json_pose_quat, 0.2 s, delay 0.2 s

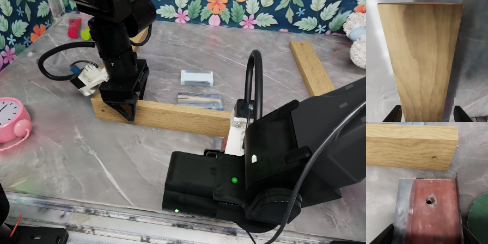R 154 -58 40, 73 -3 -68, -5 -100 -1, 62. L 287 141 45, 0 -12 -99, 99 -14 2, 56. Camera -104 28 419, 69 1 -73, 4 -100 2
{"right": {"position": [0.154, -0.058, 0.040], "rotation": [0.007, 0.916, -0.026, 0.400], "gripper": 0.062}, "left": {"position": [0.287, 0.141, 0.045], "rotation": [0.045, 0.753, 0.655, -0.037], "gripper": 0.056}}

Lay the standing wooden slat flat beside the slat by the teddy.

{"right": {"position": [0.154, -0.057, 0.041], "rotation": [0.006, 0.916, -0.027, 0.401], "gripper": 0.022}, "left": {"position": [0.285, 0.140, 0.047], "rotation": [0.040, 0.754, 0.655, -0.039]}}
